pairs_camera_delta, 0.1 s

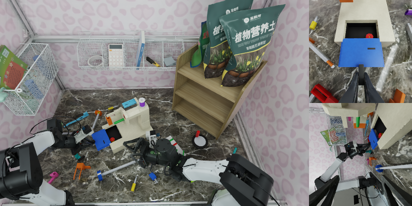R -107 202 759, -92 -12 38, 19 71 68, 94. L -335 208 908, 58 22 79, 50 66 -56, 10. Camera 879, -1 -64 -77

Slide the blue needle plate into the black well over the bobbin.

R: position x=+0 y=+0 z=+0 | L: position x=+6 y=-5 z=+4 rotation rx=+0.2 ry=+0.1 rz=+0.0 grip=-10
